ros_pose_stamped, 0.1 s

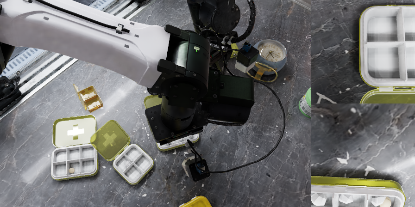R 378 -49 49, -2 1 -100, -47 -88 0, 37. L 356 153 30, 52 -6 -85, -13 -99 -2, 1. Camera 484 -221 569, -31 34 -89, 74 67 0
right_pose: {position: {x: 0.3777, y: -0.0495, z: 0.0494}, orientation: {x: -0.970, y: 0.242, z: 0.010, w: 0.002}}
right_gripper: {position: 0.0370}
left_pose: {position: {x: 0.3562, y: 0.1535, z: 0.0301}, orientation: {x: 0.960, y: -0.067, z: 0.272, w: 0.010}}
left_gripper: {position: 0.0011}

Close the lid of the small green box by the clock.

right_pose: {position: {x: 0.3819, y: -0.0808, z: 0.0739}, orientation: {x: -0.984, y: 0.164, z: -0.050, w: 0.056}}
right_gripper: {position: 0.0385}
left_pose: {position: {x: 0.3483, y: 0.1548, z: 0.0332}, orientation: {x: 0.985, y: -0.068, z: 0.160, w: 0.009}}
left_gripper: {position: 0.0000}
